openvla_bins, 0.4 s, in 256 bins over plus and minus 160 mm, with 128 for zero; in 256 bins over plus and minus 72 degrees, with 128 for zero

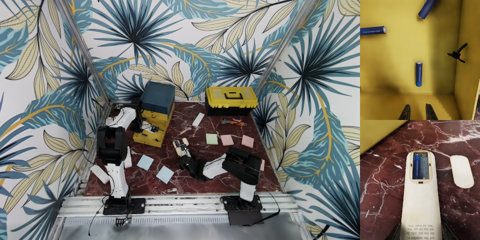R 15 225 943, -34 -25 91, 92 -30 27, 44. L -246 65 959, 1 49 87, -30 83 -47, 18. Camera 901, 5 -60 -80

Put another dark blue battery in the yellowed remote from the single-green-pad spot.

128 128 128 128 128 128 0 128 131 130 126 127 127 49
